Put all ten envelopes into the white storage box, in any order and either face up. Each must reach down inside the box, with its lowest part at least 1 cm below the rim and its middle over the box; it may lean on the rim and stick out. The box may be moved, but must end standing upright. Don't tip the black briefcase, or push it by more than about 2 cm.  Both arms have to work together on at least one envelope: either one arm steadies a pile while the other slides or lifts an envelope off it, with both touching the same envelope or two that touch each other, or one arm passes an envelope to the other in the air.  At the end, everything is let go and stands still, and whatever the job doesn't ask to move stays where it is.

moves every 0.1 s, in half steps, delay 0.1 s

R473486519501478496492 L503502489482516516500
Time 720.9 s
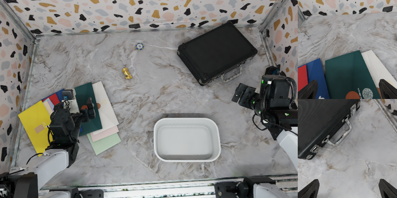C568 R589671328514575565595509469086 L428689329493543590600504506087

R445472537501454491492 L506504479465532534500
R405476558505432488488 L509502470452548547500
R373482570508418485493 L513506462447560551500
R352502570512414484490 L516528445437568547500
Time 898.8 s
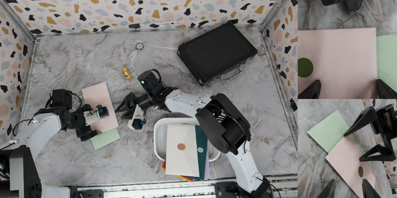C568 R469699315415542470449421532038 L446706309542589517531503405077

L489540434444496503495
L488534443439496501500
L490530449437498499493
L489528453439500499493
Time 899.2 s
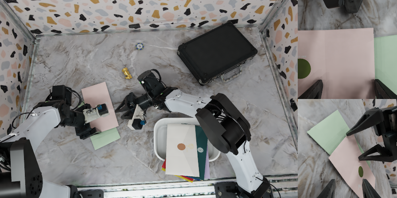C568 R469699315415542470449421532038 L446705309546588506531491406071

L488530462441500500495
L485530471443502499500
L485534473446504501494
L486536475448504500494
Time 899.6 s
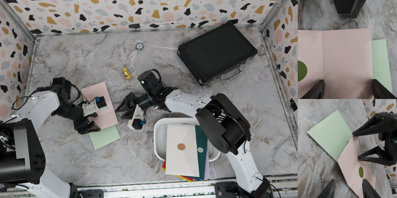C568 R469699315415542470449421532038 L446703310554583486530466411065

L485540480451506499495
L484542484451506499500
L486544481463508503500
L486548477473508509500
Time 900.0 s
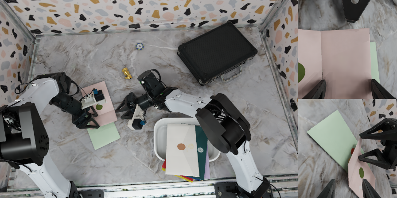C568 R469699315415542470449421532038 L446701310559576473528450418063

L486552477483510512500
L483554480485508513500
L483554480485508513500
L483554480487508513500
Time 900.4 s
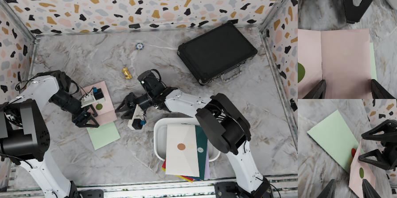C568 R469699315415542470449421532038 L446701311561574471527447420062

L485554480487508513500
L485554480487510513500
R492504494 L485554480487510513500
R484508488497502499500 L485554480487510513500
R470508484 L483554480487508513500
R462506487 L483554480485508513500
R454500481 L483554480485508513500
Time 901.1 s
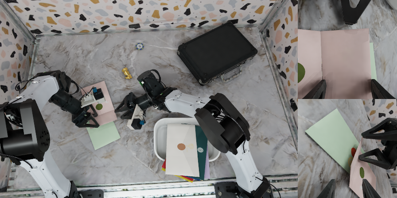C568 R467700315415542470449421534038 L446701311561574471527447420062

R450492480 L485554480488510514500
R457490484 L485554480488510514500
R463492491 L483554480488510514500
R475496493 L483554478488508514500
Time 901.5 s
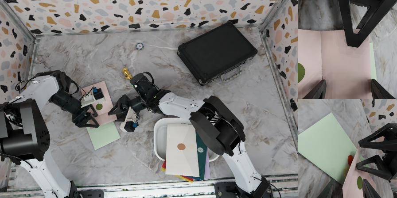C568 R461699312415542469449421534038 L446701311561574471527447420062

R479500494 L483554478488508514500
R483500493500502500462 L483554480488508514500
R486500494500500500462 L483554480488508514500
R486496494503500501484 L483556478486510515500
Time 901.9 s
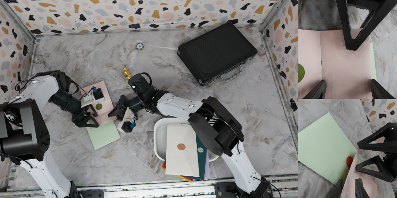C568 R460699313414542470449421535011 L446700311562573472527447420062

R487504487 L484560476487512517500
R494514481 L487562473485512518500
R494516481498500494500 L486562471485512518500
R494516481498500494500 L486560471485512518500
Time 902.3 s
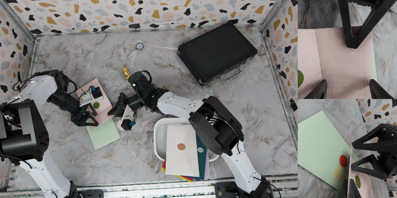C568 R459697314413540471451419534002 L446700312562574473528447420060

R496512480498500494499 L486560471485512518500
R496508480498500494499 L486560471484512516500
R496498480498498494499 L494512481490508509513
R496488480498498494499 L499462490499504503513
R500458481 L481436485508504506521
R505430484 L463414484518504509514
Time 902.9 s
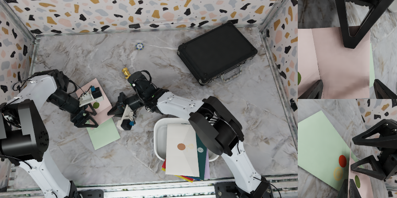C568 R458696314413540471451419533002 L446699311562573473528447420075

R514408491496500495500 L467424483515504508508
R521384506 L478448484508504506500
R531368519 L491478484499506503500
R545358528504502507500 L497492484495506504500
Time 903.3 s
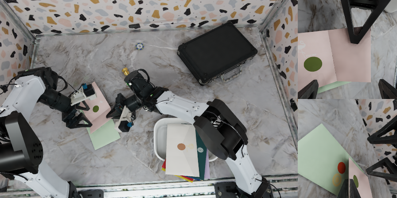C568 R459688310416545468446424535001 L441689311561577481529456415086

R577362530504502507500 L498492486495506504500
R608370535504502507500 L500492485495506504500
R613378506506504504500 L499492490495504504500
R605388468507506502500 L498494494
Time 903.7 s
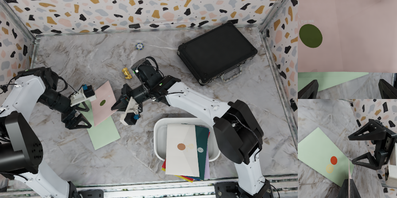C568 R468675314416546471446424535001 L441689310560577479529454416086

R602392425506506500500 L512502479516500516500
R600388405510506499500 L528512462535500531500
R603394408511510496500 L539528450553494540500
R602404413513514496500 L536538468568488541500
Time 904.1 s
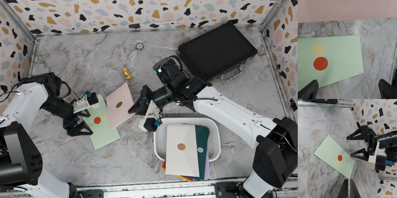C568 R485661303417550476445425536001 L444689302552583481529462412086

R602426413511516494500 L528546489576478532500
R606446411508518491500 L526542502579470525500
R608462411506518492500 L515522529564474515500
R609472413506520492500 L506502551544478507500
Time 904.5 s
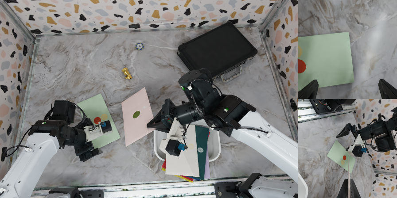C568 R500650288417554484444425534001 L451695288537592509534496406086

R610488412506520492500 L497496562527482500500
R610498412506522492500 L496502545516486499500
R614516411506522494500 L500504532510490497500
R617530408506524494500 L499506523508490498500
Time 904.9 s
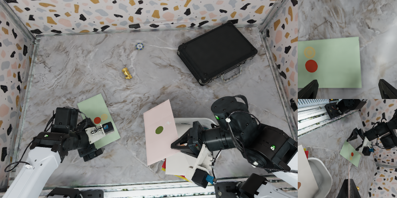C568 R520648270419558495444425535001 L451694293534591523539509409086

R610544416504524494500 L500506519506494498500
R600548426503524495500 L500502513504496499500
R564536458501520496500 L499500511
R534524487496516495500 L500498506
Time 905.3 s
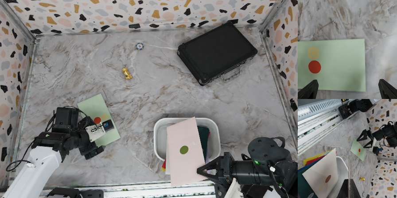C568 R534653257419559504446423535001 L451695295534590526542510410086

R511508507497512499500
R504498511499510503500
R501496508501506504500
R498494507502506506500
